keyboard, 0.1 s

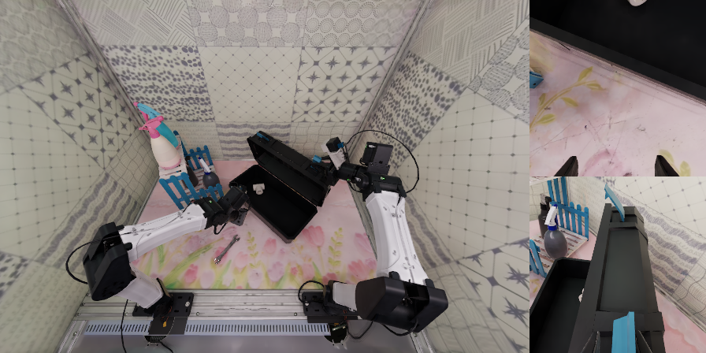R 188 444 428, -68 34 66, 65 -14 74, 22. L -114 681 357, 12 86 50, 93 8 -36, 52. Camera 802, 0 77 64, 100 0 0

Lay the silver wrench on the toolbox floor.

R> x1 L> a12 f6 s23 e2 x4
